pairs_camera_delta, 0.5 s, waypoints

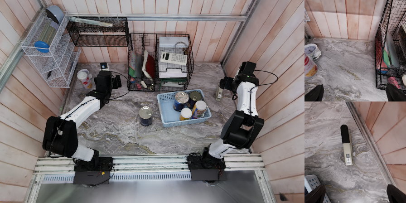R 454 -79 936, 23 2 97, 91 35 -22, 86. L -246 -138 955, -10 -53 84, 99 -10 5, 86. Camera 948, 1 -53 -85

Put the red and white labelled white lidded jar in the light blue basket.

R: position x=+0 y=+0 z=+0 grip=+1 | L: position x=-169 y=-26 z=+52 rotation rx=-2.1 ry=-15.2 rz=-23.4 grip=+1
